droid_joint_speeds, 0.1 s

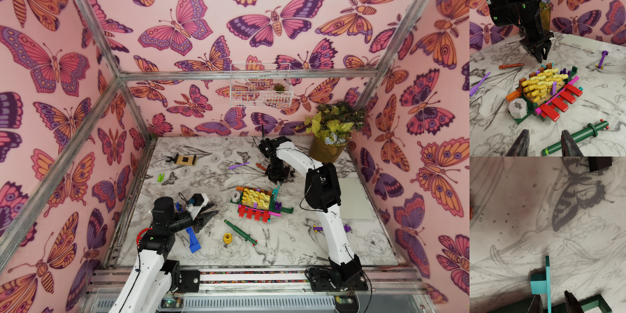R joints 26 137 121 -84 9 50, 390 -139 54, -11 -20 -97, -38 -90 22, 18. L joints -6 37 19 -8 51 21, 204 149 182, 48 -83 -28, -87 -50 0, 32. Camera -120 61 885, 63 1 -78, -1 -100 -2

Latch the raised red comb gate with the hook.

[-0.01, 0.00, -0.13, 0.11, 0.00, 0.01, 0.82, 0.00, 0.00, 0.00, 0.00, 0.00, 0.00, 0.67]
